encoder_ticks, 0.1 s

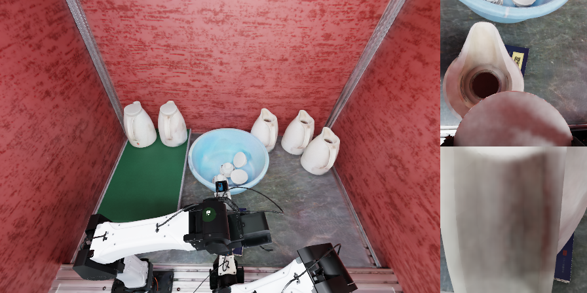R joints 104 112 78 -72 54 109, 57 28 113, 83 4 -56, 6 -100 1, 23. L joints -85 88 100 -87 -31 -85, 109 17 283, 53 -17 -83, 1 -98 21, 77. Camera -125 66 867, 67 -3 -74, -2 -100 3
3233,3323,2936,1230,2663,3287,23,1084,3050,3188,1060,1698,1080,77

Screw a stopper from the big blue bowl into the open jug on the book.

3233,3323,2936,1230,2663,3287,0,1081,3036,3179,1036,1674,1068,36
